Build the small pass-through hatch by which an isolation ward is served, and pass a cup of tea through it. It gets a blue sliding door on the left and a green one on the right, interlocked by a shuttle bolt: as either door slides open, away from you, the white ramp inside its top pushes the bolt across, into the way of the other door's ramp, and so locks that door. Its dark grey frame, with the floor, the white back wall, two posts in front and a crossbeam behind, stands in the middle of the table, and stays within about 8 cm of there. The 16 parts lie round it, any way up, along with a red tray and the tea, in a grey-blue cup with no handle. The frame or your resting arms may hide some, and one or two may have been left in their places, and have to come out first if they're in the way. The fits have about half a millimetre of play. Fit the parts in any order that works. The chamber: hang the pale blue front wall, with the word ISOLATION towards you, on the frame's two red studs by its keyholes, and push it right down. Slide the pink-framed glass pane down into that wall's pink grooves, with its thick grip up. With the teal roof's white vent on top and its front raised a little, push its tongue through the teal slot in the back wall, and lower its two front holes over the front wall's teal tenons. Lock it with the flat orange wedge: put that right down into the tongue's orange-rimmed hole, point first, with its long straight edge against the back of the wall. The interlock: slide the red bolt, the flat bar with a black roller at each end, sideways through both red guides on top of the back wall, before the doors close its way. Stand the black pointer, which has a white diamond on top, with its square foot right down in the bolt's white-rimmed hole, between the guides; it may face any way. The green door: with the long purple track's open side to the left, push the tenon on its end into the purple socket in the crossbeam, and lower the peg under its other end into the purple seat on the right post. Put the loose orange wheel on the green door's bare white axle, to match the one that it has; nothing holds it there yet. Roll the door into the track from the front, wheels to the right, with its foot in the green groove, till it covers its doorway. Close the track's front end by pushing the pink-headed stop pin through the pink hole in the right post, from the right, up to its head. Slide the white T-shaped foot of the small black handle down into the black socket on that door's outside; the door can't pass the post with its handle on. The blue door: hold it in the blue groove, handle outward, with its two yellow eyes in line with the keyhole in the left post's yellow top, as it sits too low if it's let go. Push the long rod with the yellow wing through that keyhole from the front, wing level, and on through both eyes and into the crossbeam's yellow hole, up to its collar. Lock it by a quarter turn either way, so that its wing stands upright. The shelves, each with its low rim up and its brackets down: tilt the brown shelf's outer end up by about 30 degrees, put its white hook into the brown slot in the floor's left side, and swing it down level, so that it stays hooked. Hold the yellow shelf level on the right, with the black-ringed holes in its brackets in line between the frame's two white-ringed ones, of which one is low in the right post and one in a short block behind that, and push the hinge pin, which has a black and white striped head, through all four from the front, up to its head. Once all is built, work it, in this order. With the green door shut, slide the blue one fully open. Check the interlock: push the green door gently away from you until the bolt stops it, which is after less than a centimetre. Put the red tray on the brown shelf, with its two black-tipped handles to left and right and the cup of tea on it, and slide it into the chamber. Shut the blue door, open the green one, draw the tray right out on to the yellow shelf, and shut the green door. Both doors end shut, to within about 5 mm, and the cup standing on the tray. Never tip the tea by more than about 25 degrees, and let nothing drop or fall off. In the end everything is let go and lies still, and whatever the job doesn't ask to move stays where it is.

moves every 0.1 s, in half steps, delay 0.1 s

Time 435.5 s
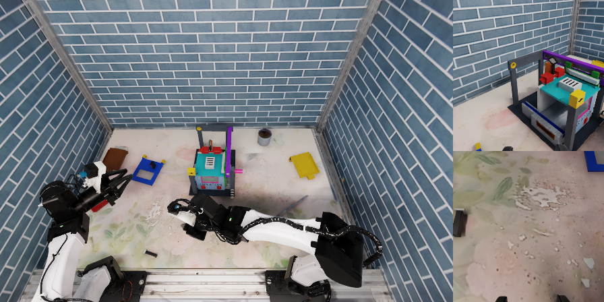C551 R461686322436572526529491595035 L416654349568503573573503432031

R489490509509510509500 L501510488494508496500
R492488512509510509500 L502510495494506496500
R492488512509508509500 L501510497494504496500
R495488513508508507500 L500508500497504497500
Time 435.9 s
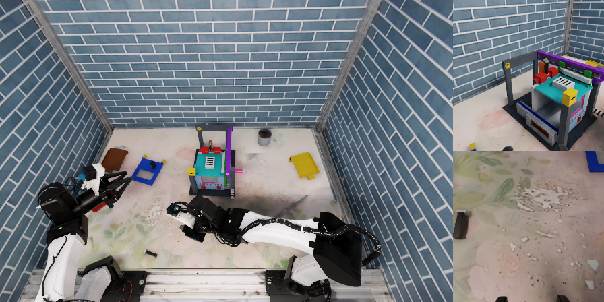C551 R461686322436572527530492595035 L417654348570503572572502430031

R494488511508508507500 L498508501
R494488511507506506500 L498506501
R496490506504504505500
R498492505
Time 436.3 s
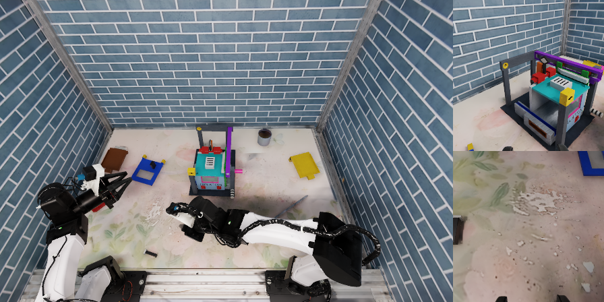C551 R460685323435569531533489594035 L417654348571503571571501429031

R499496503
hold
hold
R494510487499500503500 L501500482502504499500
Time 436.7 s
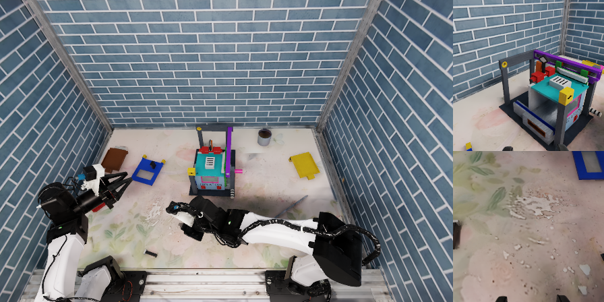C551 R460684323435569531534489594035 L417655348571503571571501429031

R487520475500500504500 L500500465501508497500
R482524471498500505500 L500498467501508497500
R482522475499502507500 L506496475502508499500
R483516486499504507500 L511498486499506498500
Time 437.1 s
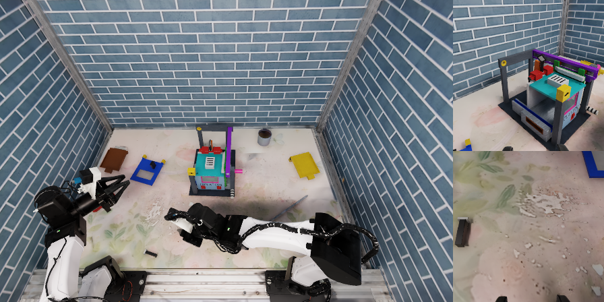C551 R458688319433568530533490594035 L416654345572502569569501428031

R485514487499504507500 L507502492
R483512488499504507500 L505502496
R485514487499504507500 L505502496
R487516486499502507500 L504500498
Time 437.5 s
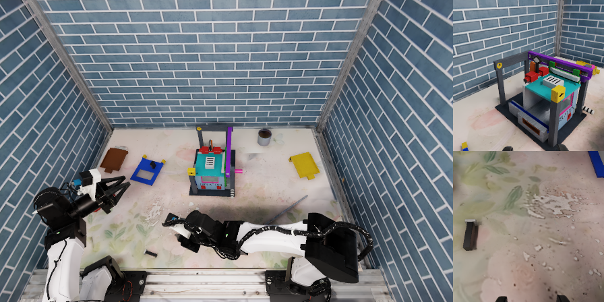C551 R456690316432566530534492594035 L416654344573502569569501427031

R487516486500502504500
R487516486500502504500
R484514485500502504500
R487516486498504505500
